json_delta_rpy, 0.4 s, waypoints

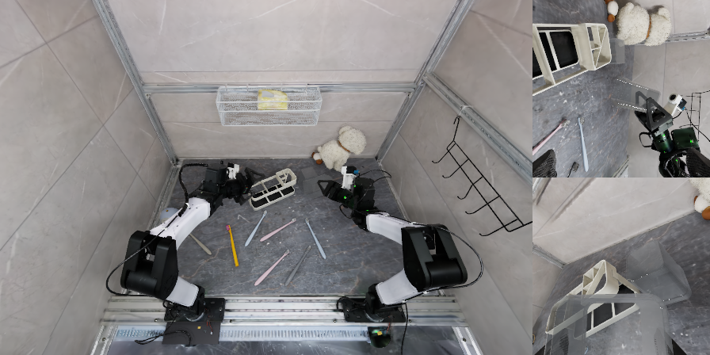R 426 -182 173, 79 53 -30, 24 -72 -65, 65. L 381 98 228, 48 -79 -39, 8 -40 91, 94. Camera -135 56 877, 65 1 -76, 0 -100 -1

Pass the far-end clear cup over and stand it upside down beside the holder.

{"right": {"position": {"x": 6.0, "y": -16.6, "z": -20.5}, "rotation": {"roll": -22.9, "pitch": 5.1, "yaw": -0.3}, "grip": 0.26}, "left": {"position": {"x": -41.8, "y": 34.9, "z": -49.6}, "rotation": {"roll": 16.7, "pitch": 14.9, "yaw": -3.8}, "grip": 1.00}}
